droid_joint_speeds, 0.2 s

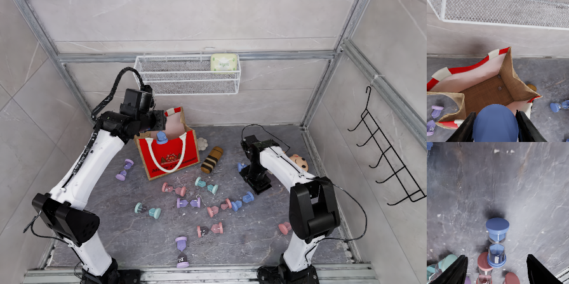R joints 17 101 78 -66 0 74, 306 -212 106, -1 0 -100, -85 -53 1, 67. L joints -23 103 114 -52 -9 -16, 465 146 337, 75 -14 -65, -8 -99 12, 43. Camera -110 -51 897, 64 -1 -77, -2 -100 -1

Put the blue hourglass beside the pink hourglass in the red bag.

[0.00, 0.00, 0.00, 0.00, 0.00, 0.00, 0.26, 0.06, 0.10, 0.11, -0.02, -0.02, -0.14, 1.00]
